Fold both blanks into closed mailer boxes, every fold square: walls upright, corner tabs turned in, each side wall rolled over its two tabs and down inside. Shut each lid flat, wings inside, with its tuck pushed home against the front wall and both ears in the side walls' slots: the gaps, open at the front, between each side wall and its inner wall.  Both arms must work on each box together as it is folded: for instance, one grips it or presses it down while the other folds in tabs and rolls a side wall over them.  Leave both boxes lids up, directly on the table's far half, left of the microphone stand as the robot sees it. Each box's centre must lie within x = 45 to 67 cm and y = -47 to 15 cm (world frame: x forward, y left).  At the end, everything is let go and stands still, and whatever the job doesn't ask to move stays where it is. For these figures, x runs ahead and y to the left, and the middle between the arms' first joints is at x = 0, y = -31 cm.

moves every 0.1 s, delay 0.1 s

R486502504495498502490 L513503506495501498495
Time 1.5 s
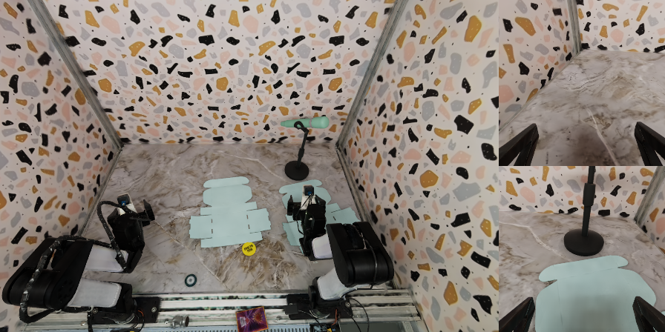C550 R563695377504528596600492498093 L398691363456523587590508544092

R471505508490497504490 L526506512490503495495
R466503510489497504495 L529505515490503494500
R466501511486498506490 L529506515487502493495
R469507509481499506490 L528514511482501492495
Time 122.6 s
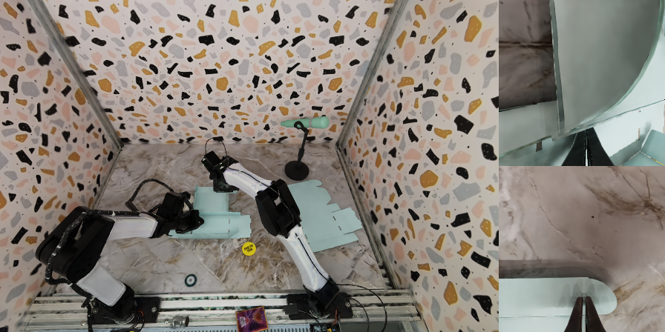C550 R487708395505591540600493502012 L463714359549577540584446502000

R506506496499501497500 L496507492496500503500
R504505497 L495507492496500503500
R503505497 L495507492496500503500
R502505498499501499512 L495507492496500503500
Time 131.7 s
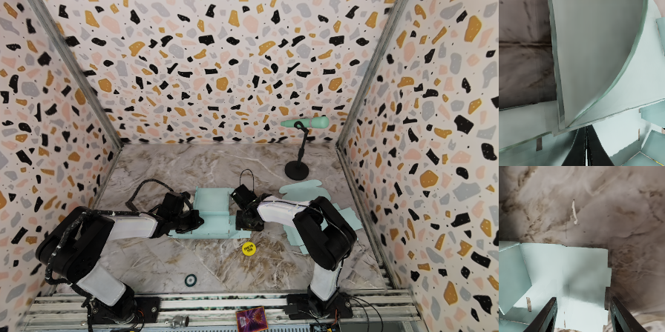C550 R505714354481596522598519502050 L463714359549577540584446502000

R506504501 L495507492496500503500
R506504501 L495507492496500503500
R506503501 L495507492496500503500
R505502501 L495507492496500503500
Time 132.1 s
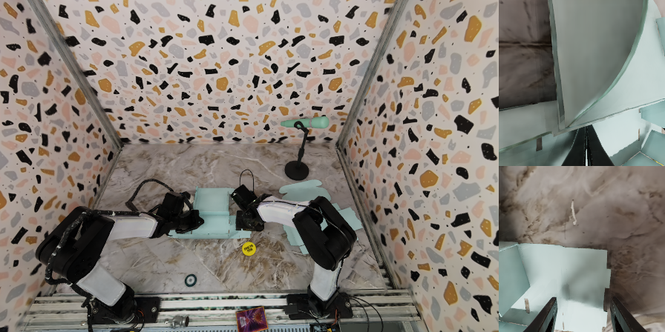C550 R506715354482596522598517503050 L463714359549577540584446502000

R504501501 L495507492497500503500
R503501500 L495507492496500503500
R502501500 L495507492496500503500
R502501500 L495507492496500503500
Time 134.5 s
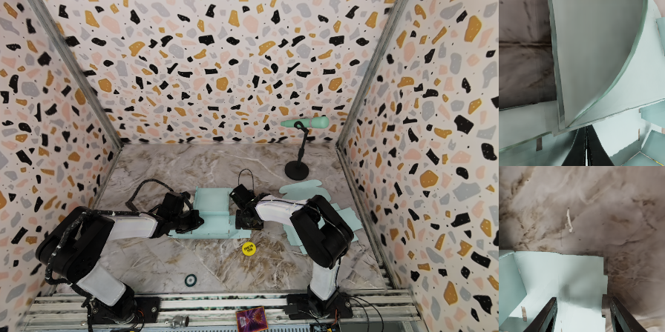C550 R506715355485596524599515501050 L463714359549577540584446502000

R487491499 L495507492496500503500
R487489499 L495507492496500503500
R486486500499499502490 L495507492496500503500
R485482501500499503490 L495507492496500503500
R483480501500499503488 L495507492496500503500
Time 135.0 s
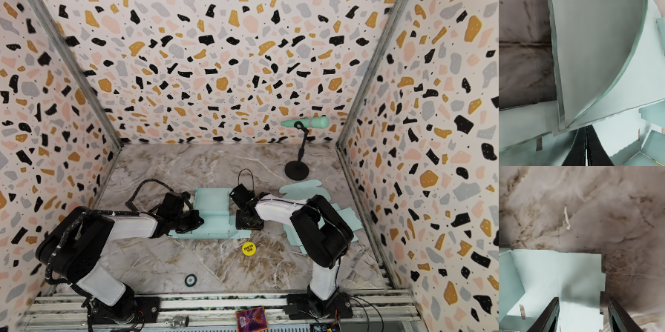C550 R506714355486597522599514500040 L463714359549577540584446502000

R484481500501499503494 L495507492496500503500
R483483499501499501491 L495507492496500503500
R483484500501499499494 L495507492496500503500
R482487501501499497492 L495507492496500503500
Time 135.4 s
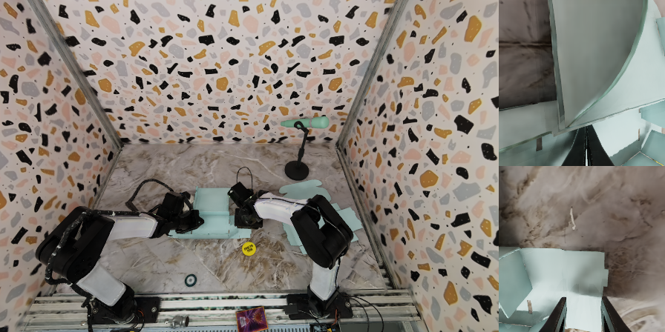C550 R505712355488597522599512500029 L463714359549577540584446502000

R483492501501499495495 L495507492496500503500
R487497500501499493493 L495507492496500503500
R489499499501500492500 L495507492496500503500
R492496500501500493490 L495507492497500503500
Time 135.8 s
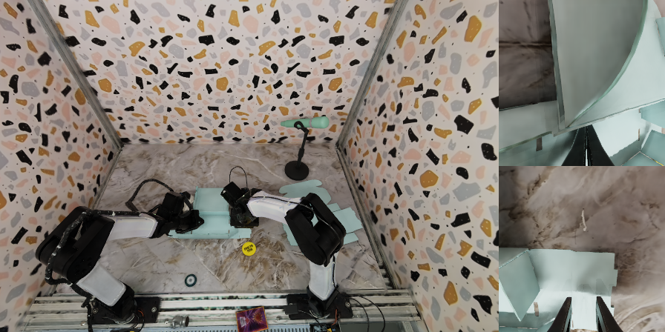C550 R503713355495598522600505501020 L463714359549577540584446502000

R493493500501500494492 L496507492497500503500
R493491500501500497484 L495507492496500503500
R492491500501500499487 L495507492496500503500
R491492500 L495507492496500503500
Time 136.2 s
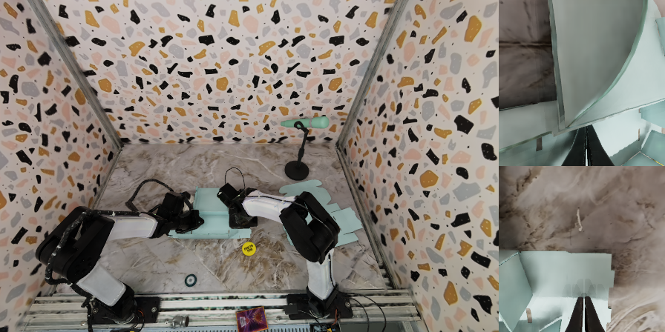C550 R504713355501598522600499501000 L463714359549577540584446502000

R489492500 L495507492496500503500
R489492500 L495507492496500503500
R490493500 L495507492496500503500
R494496500 L495507492496500503500
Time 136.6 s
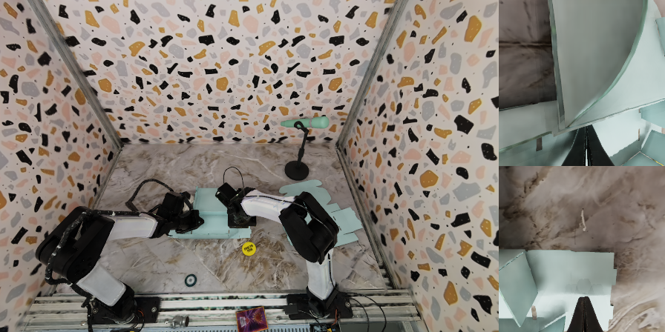C550 R502712355500597523600499502000 L463714359549577540584446502000

R498498500 L495507492496500503500
L495507492496500503500
L495507492497500503500
L496507492496500503500
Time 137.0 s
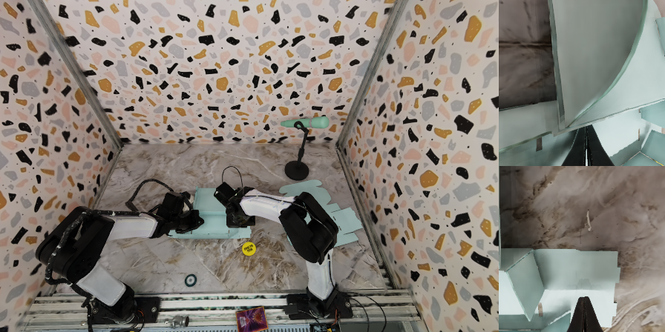C550 R501711355500597522600499501000 L463714359549577540584446502000

L495507492496500503500
L495507492496500503500
L495507492496500503500
L495507492496500503500
L495507492496500503500
L495507492496500503500
L495507492496500503500
L495507492496500503500
L495507492496500503500
L495507492496500503500
R505494498500500504500 L495507492496500503500
R510487496500500508500 L495507492496500503500
R513487492500500512500 L495507492497500503500
R515487491501499515500 L495507492496500503500
R507491482502499517500 L495507492496500503500
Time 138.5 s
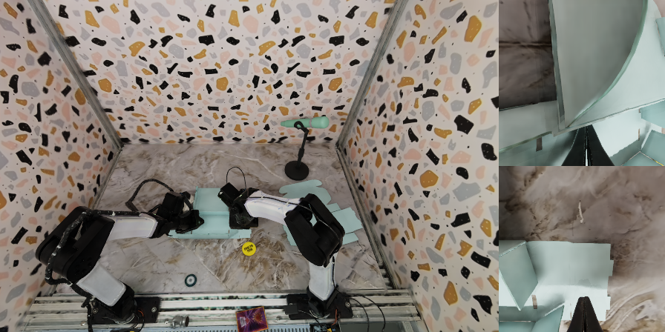C550 R505710353495598521600505500000 L463714359549577540584446502000

R498497471502498518500 L495507492496500503500
R490502468502498518500 L495507492496500503500
R484503472502499518500 L495507492496500503500
R474503489502500515500 L495507492497500503500
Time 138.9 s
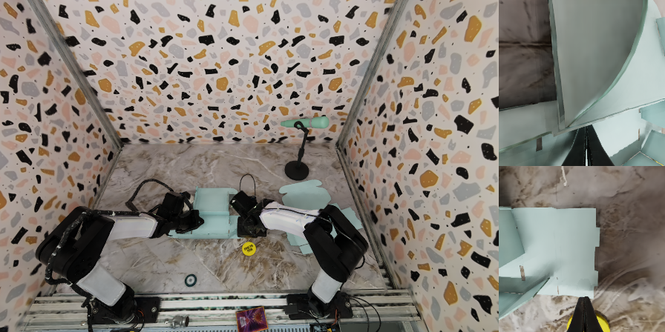C550 R507712343483596521599517502000 L463714359549577540584446502000

R468504503502501511500 L495507492496500503500
R466502508502501509500 L495507492496500503500
R467502507502501506500 L495507492496500503500
R477497510502501506500 L495507492496500503500
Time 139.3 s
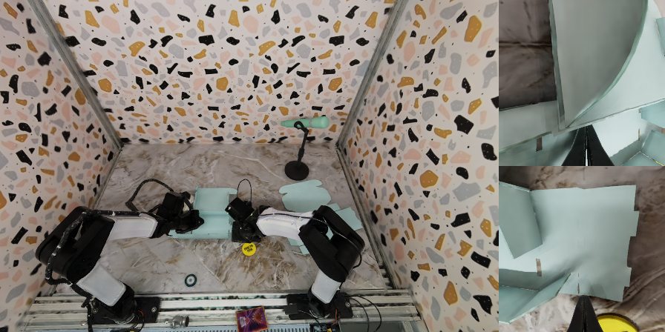C550 R499715342478595521597522502000 L463714359549577540584446502000

R487494515502501505500 L495507492496500503500
R491495517502501504500 L495507492496500503500
R492496517501501504500 L495507492496500503500
R489497514501500503500 L495507492496500503500
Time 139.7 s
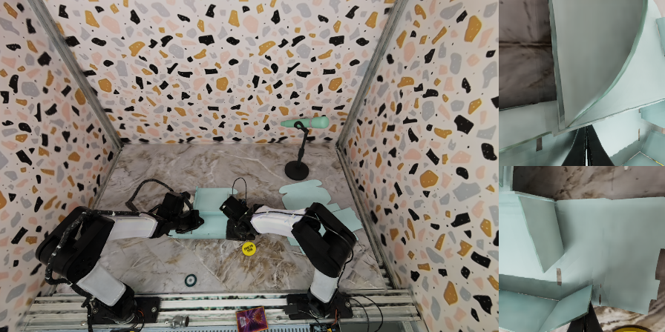C550 R495714345476595522597524501000 L463714359549577540584446502000

R488497512501500503500 L495507492496500503500
R488497510 L495507492496500503500
R489498507 L495507492496500503500
R492498505 L495507492496500503500
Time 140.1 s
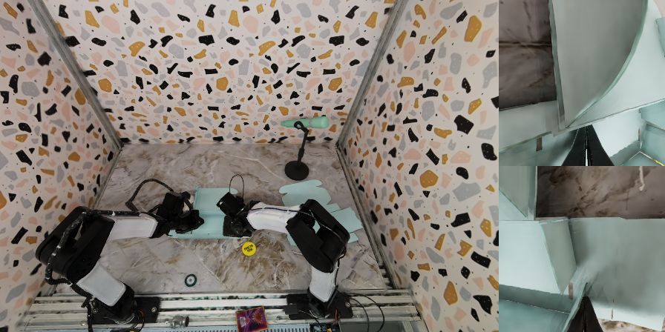C550 R492714348475594523597525501000 L463714359549577540584446502000

R495498503 L495507492496500503500
R497498502 L495507492496500503500
R498498501 L495507492496500503500
R509493503 L495507492496500503500
R520489505 L495507492496500503500
R530484509500499502514 L495507492496500503500
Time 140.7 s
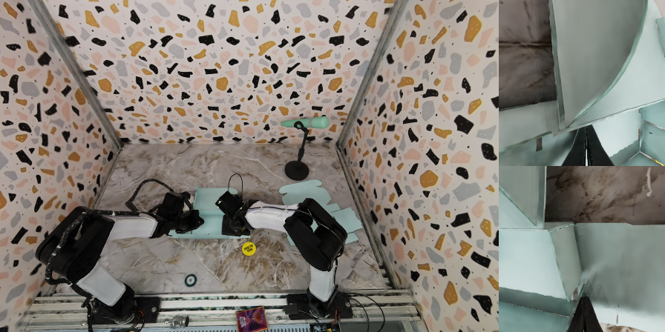C550 R492714350475594522597526501000 L463714359549577540584446502000

R537481511500499501514 L495507492496500503500
R527484506500498501510 L495507492496500503500
R523492502500497498519 L495507492496500503500
R523498499499496495519 L495507492496500503500
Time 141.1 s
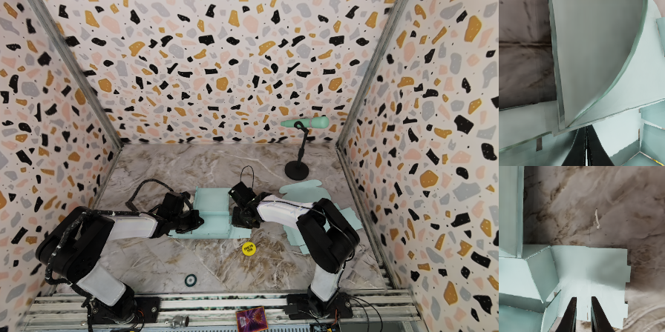C550 R501709355475594524597526499022 L463714359549577540584446502000

R521501499499496492527 L495507492496500503500
R519501500500498490518 L495507492496500503500
R512506500501498492509 L495507492496500503500
R508509502501498495500 L495507492496500503500
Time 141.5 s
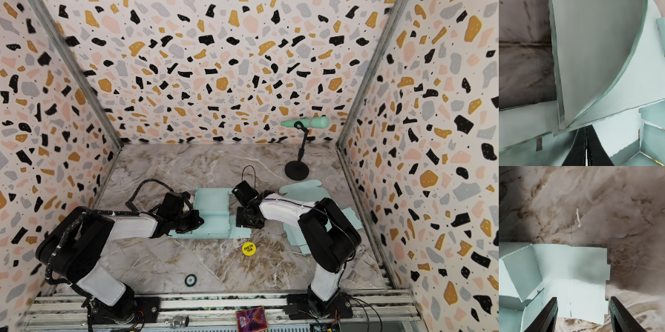C550 R506710355481596522598520500049 L463714359549577540584446502000

R506513501501499496500 L495507492496500503500
R504512501 L495507492496500503500
R504511501 L495507492496500503500
R504511500 L495507492496500503500
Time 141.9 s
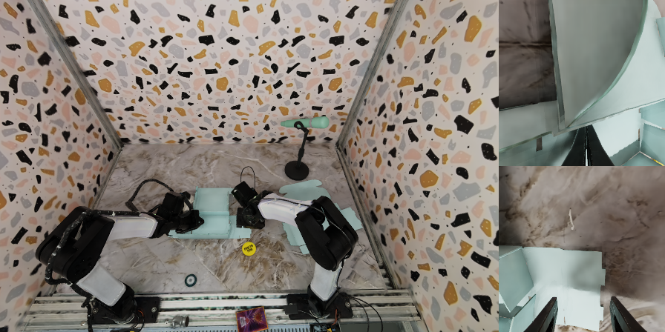C550 R506712355483596522598518500049 L463714359549577540584446502000

R505513499 L495507492496500503500
R505515498 L496507492496500503500
R505515498 L495507492496500503500
R505511498 L495507492496500503500
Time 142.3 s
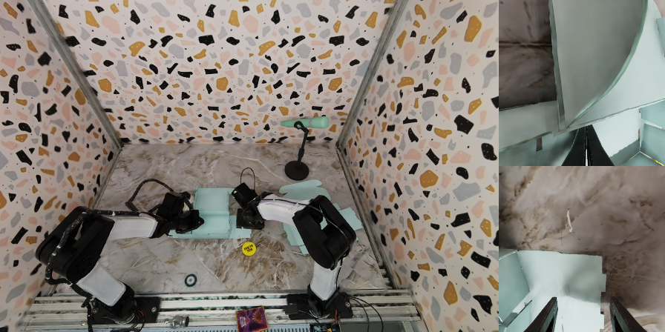C550 R506715355483596522598517500049 L463714359549577540584446502000

R504508499 L495507492496500503500
R504508499 L495507492496500503500
R504508499 L495507492496500503500
R504508499 L495507492496500503500
R504508499 L495507492496500503500
R504508499 L495507492496500503500
R504508499 L496507492497500503500
R504508499 L495507492497500503500
R504508499 L495507492496500503500
R504508499 L495507492496500503500
R504508499 L495507492496500503500
R505508499 L495507492496500503500
R497503499 L495507492496500503500
R489500498501500499500 L495507492496500503500
R490499498 L495507492496500503500
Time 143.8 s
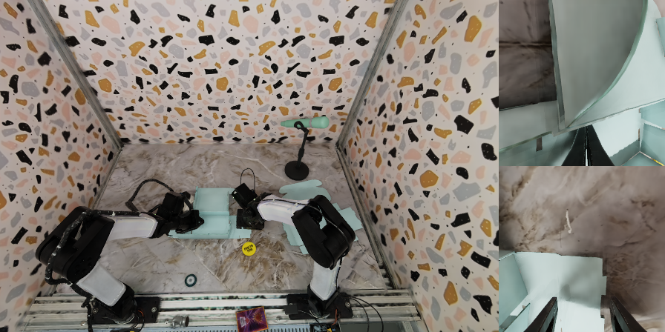C550 R506715355484596523599517501049 L463714359549577540584446502000

R489501499 L496507492496500503500
R491503499 L495507492496500503500
R491502500 L495507492496500503500
R489502500 L496507492496500503500
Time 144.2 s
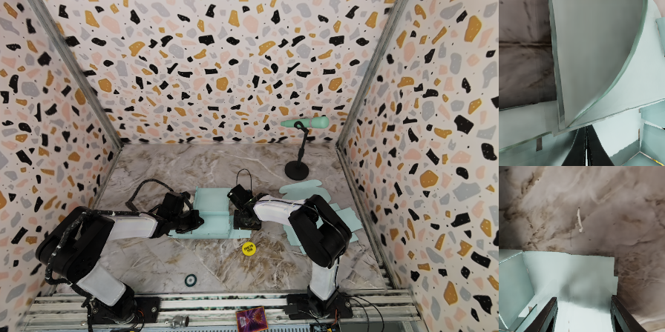C550 R504715355485596524599515501049 L463714359549577540584446502000

R489501499 L495507492496500503500
R488500500 L495507492497500503500
R489498500499500503500 L495507492496500503500
R489496500499500504500 L495507492496500503500
